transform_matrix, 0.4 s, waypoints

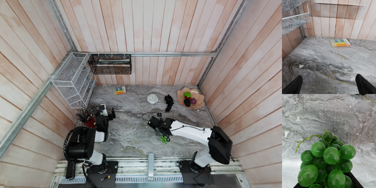R 221 -103 85, 38 -11 -92, 9 -98 15, 56. L 380 321 119, 98 9 -20, 10 -99 4, 94. Camera -118 47 909, 64 0 -77, -1 -100 -1
right matrix: 0.919 0.088 0.384 0.221 0.138 -0.985 -0.105 -0.103 0.368 0.150 -0.918 0.085; gripper: 0.056
left matrix: 0.196 0.102 0.975 0.380 0.057 -0.994 0.092 0.321 0.979 0.038 -0.200 0.119; gripper: 0.094

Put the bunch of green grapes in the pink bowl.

right matrix: 0.869 0.258 0.421 0.268 0.292 -0.956 -0.017 -0.146 0.399 0.137 -0.907 0.116; gripper: 0.050
left matrix: 0.195 0.102 0.975 0.380 0.057 -0.994 0.093 0.321 0.979 0.038 -0.200 0.119
